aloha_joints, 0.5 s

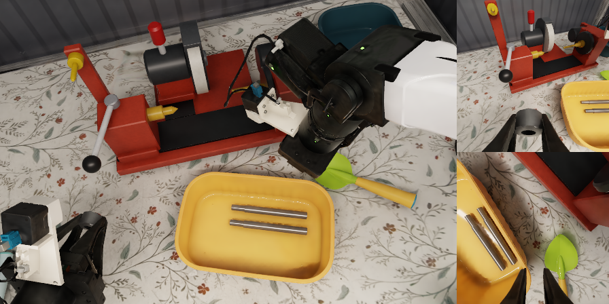R joints 27 94 73 -56 -1 -13, 300 -141 118, 18 14 -97, 66 -75 2, 21. L joints -39 34 22 -10 -16 -6, 240 167 186, 86 -35 -37, -38 -93 0, 28. Camera 61 -12 625, 48 -4 -88, -22 -97 -8
[-0.686, 0.596, 0.386, -0.181, -0.283, -0.110, 0.30, 0.468, 1.636, 1.277, -0.984, -0.024, -0.235, 0.23]

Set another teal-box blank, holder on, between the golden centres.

[-0.686, 0.596, 0.386, -0.181, -0.283, -0.110, 0.16, 0.262, 1.635, 1.294, -1.010, -0.021, -0.259, 0.23]
